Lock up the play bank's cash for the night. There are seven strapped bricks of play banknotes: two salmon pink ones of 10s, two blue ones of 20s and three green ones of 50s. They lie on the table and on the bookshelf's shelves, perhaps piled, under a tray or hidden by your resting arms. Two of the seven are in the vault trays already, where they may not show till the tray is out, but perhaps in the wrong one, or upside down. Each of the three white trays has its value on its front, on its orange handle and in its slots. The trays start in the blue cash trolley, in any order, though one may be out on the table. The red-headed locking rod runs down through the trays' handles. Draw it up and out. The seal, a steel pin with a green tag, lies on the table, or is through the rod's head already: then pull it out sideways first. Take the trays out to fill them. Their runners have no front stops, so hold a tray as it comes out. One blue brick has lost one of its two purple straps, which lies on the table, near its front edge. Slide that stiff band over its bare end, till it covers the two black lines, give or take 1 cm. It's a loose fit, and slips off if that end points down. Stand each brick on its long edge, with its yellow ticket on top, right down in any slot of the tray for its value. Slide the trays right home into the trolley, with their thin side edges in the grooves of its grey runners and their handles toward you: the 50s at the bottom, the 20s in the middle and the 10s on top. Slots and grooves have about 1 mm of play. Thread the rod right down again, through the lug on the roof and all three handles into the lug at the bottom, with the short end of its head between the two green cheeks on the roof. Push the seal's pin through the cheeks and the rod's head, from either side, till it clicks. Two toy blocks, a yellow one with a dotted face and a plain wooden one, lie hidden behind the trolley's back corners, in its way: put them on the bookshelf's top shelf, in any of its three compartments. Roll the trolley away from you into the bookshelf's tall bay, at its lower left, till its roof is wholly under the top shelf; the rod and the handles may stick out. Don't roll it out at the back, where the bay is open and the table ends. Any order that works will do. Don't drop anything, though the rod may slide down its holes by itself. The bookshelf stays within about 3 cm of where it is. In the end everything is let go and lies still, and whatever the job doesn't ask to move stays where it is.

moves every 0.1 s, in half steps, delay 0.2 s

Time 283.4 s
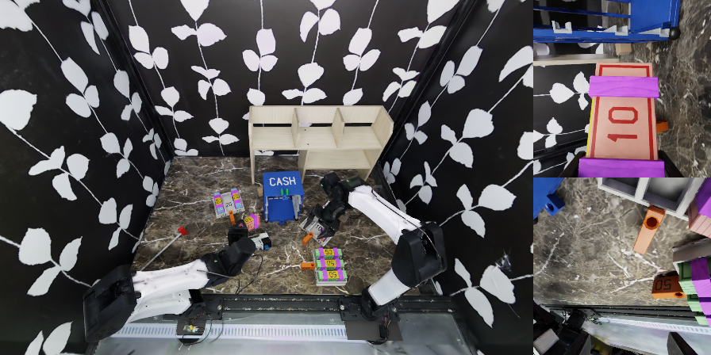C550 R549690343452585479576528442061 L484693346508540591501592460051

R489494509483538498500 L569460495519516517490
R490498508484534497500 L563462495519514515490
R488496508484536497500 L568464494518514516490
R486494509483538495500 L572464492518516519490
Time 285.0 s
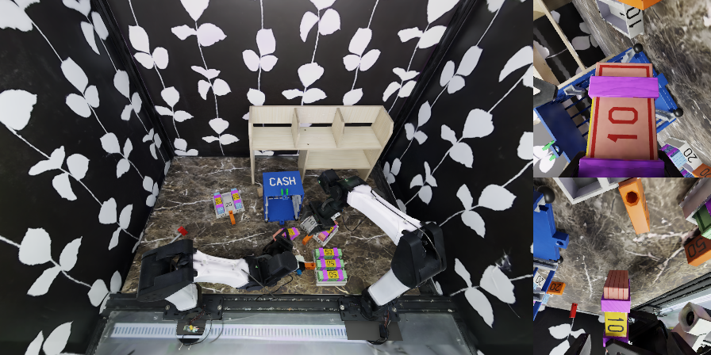C550 R544688345445582485534507406061 L519693338527536589448584481051

R500494500 L521472500508502497490
R500494500501504499500 L521470500508502494490
R500494500 L517472502507500493490
R501494501 L510474504507500493490
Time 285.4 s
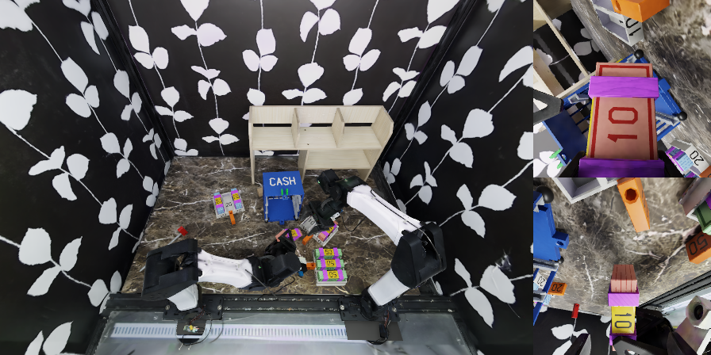C550 R544688345444582486533506406061 L522693338528536589445582484051

R501496501 L507474504505498491490
R503498503 L506474505507498490490
L506474505507498490490
L506474505507498490490
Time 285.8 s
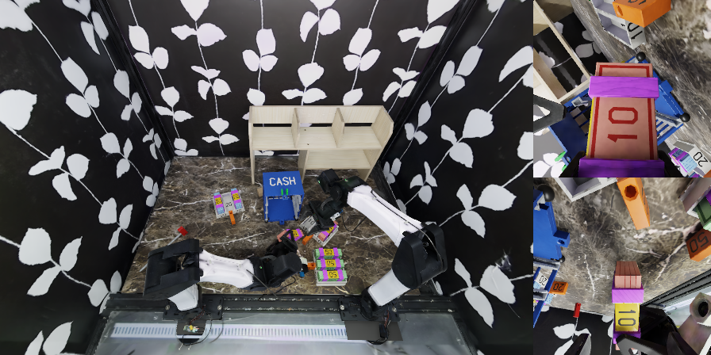C550 R543687344444582487532506405061 L523693338528536589444581485051

L504478504505498491490
L500482503504498493490
L499486501503496494490
L499490501
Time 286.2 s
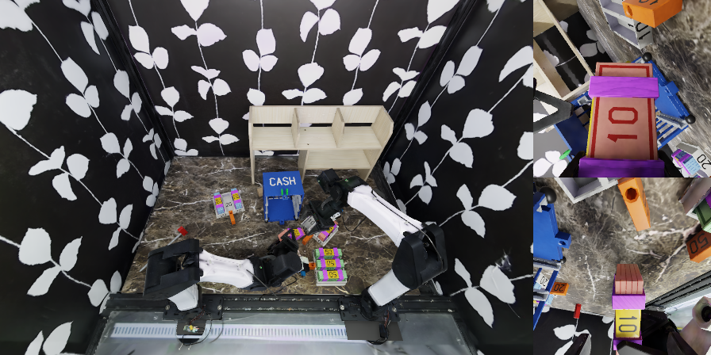C550 R544687345445582487531506405061 L524692338530534589446583486051

L497492500
L500494500
L500496500
L500496500
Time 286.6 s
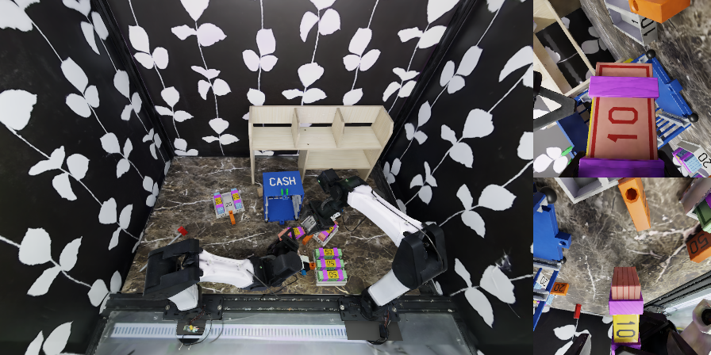C550 R544687345445582487531506405061 L524690338529533590447584487051

hold
hold
hold
hold
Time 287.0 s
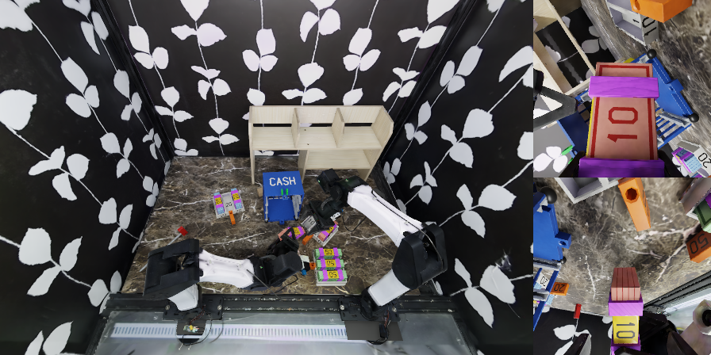C550 R544687345445582487531506405061 L524690338529533590447584486051

hold
hold
hold
hold
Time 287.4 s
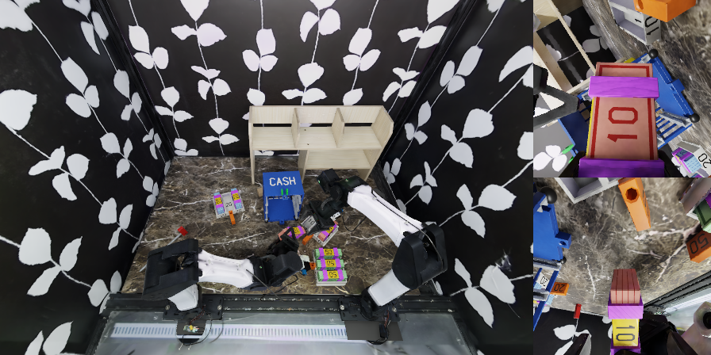C550 R544687345445582487531506405061 L524690338529532590448584486051

R489514506503500506500
R479526511506498508500
R474534511506498511500
R479532502503498508500
R480530495497500506500
R484530491494500503500
